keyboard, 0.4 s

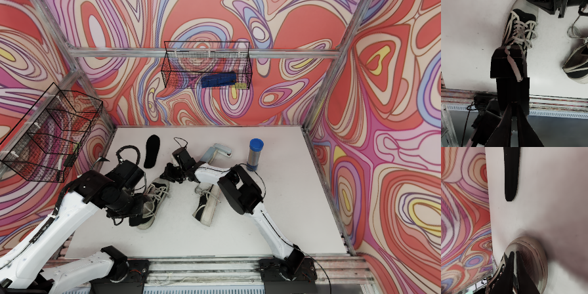R -272 830 494, -84 54 10, 55 84 6, 2. L -294 681 268, -1 99 15, 99 0 13, 7. Camera 873, 0 78 63, 100 0 0

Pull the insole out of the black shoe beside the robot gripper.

L> a1 f3 w9 i1 q15 j1 x7
